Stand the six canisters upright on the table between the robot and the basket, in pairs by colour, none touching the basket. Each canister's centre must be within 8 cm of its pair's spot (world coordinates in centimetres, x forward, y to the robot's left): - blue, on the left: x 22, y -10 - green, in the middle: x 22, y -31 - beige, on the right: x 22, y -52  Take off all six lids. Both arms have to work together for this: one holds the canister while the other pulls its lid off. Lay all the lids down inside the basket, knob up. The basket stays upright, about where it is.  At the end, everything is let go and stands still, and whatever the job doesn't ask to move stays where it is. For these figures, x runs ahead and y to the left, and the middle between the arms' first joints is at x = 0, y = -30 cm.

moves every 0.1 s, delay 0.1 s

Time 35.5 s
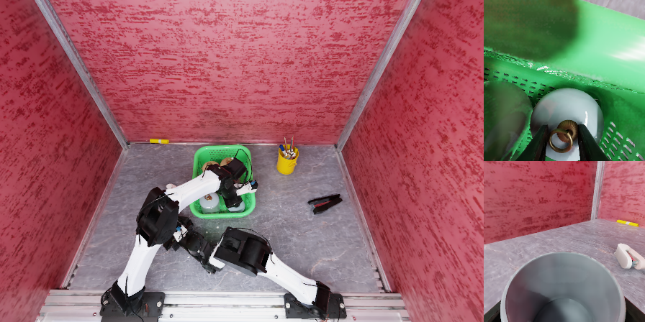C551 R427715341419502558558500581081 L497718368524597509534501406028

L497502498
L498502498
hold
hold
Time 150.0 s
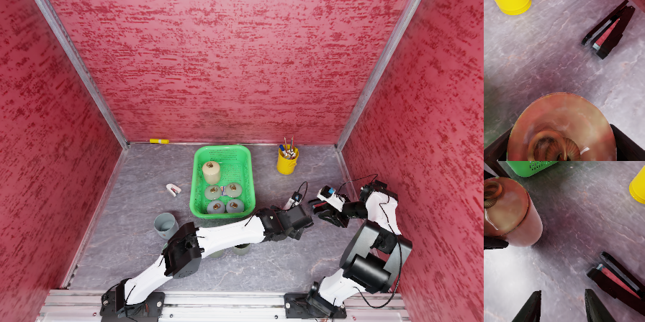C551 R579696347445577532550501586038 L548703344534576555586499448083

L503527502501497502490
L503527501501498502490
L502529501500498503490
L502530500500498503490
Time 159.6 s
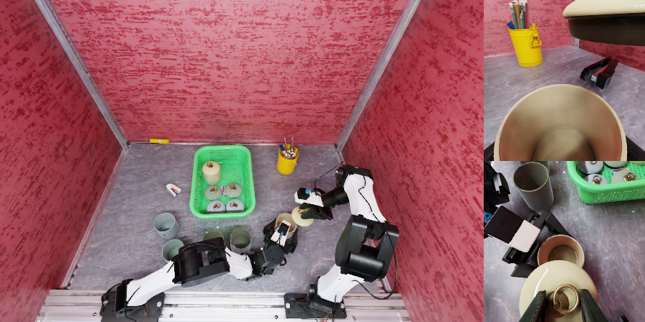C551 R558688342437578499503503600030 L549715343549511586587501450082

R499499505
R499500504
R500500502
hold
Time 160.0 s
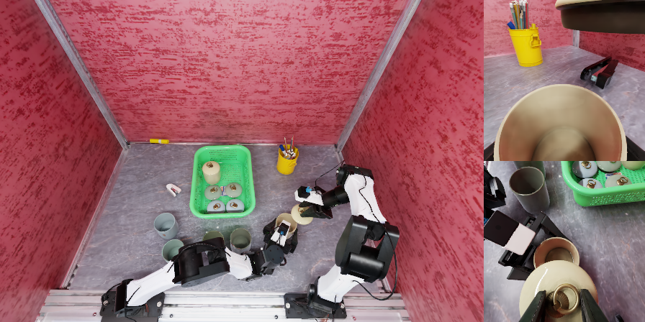C551 R558688344436577502504501600030 L549715343549511586587501450082

hold
hold
L501500499500501500514
L501499499500501500507
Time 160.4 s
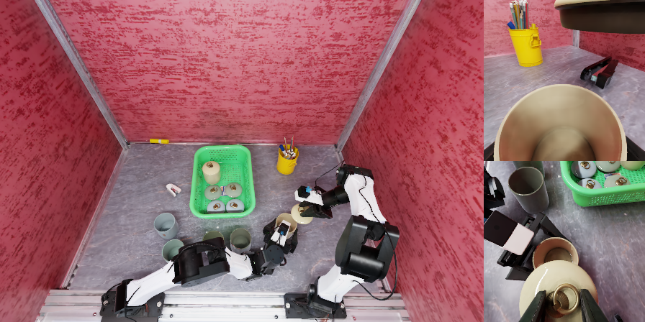C551 R558688344436577502504501600030 L549715343549511586587501450082

L501499499500501500507
L501498500
L502498500
L502498500
R494500505500502500490 L497496494498501501500
R487499511500505500490 L492493488495501502500
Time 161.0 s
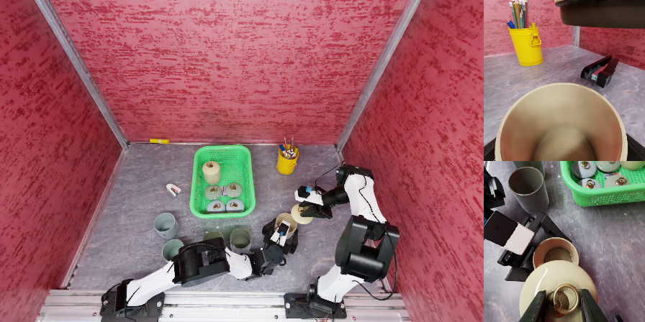C551 R558688344436577502504501600030 L548716343549512586587502450088

R478498520500510500490 L486488478492502504500
R470496526500513501490 L484475472490502503500
R467497530500516502490 L487463467491501501500
R467498532499518503490 L490462464491500500500
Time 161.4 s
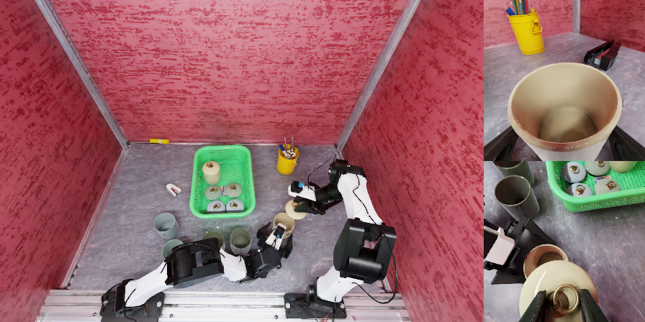C551 R551686349437577507511500599030 L543717338550522584586505448088

R468500533499519503490 L489467463491498501500
R468500534499520503490 L485472463491495504500
R468500535500521503490 L475474471492494505500
R469499537501522503490 L467474479493494505500
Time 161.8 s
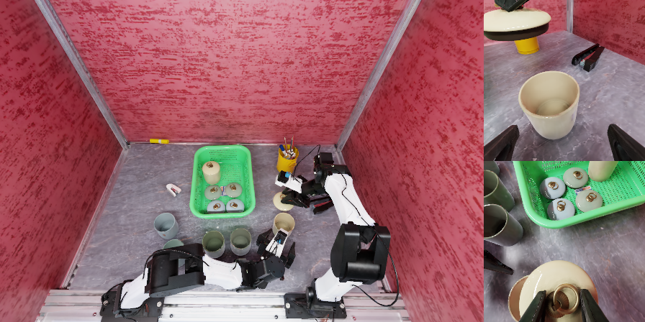C551 R540685357437576515526502597030 L542707326551529581584501446088

R472499540502522502490 L458475490494494504500
R475500543503523502490 L455477496495494503500
R476500545503523501490 L455478501495495503500
R477502547503524501490 L455479504495495502500
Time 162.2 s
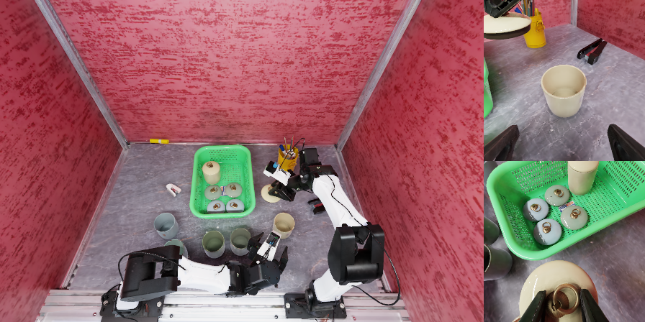C551 R530684365438574526542504591030 L532701321548536580585502448088

R476504548503525501490 L456480507495496502500
R475505551504527501490 L456482507495497502500
R475502553505528501490 L457483506495498502500
R475497555507529501490 L458484505495499502500
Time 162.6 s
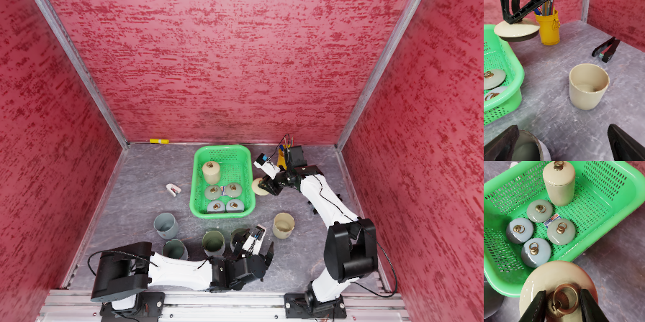C551 R521685373444575536559506581030 L519696324545540580587502450088

R475494557509530501490 L458484505495499502500
R475493556510530501490 L458484505495499502500
R475495555509531501490 L463487504496499502500
R475495555509531501490 L468490503497499502500
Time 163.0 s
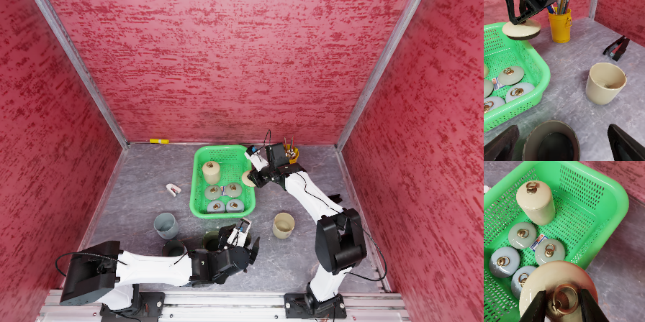C551 R512686384454574548575504565030 L506691326544544579587501451088

R477498554509531501490 L479496501
R478501552509531500490 L486499499
R480509549507529500490 L492499499
R482515547506528499490 L493497499
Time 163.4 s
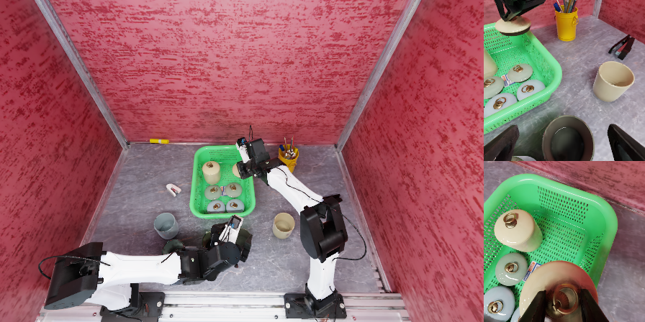C551 R502687395467573559589503546030 L501690327543546578588500452088

R486524541504525499490 L494496499
R490531535502522498490 L494495500
R493537529500519497490 L495496500
R495539527500516497490 L496497500
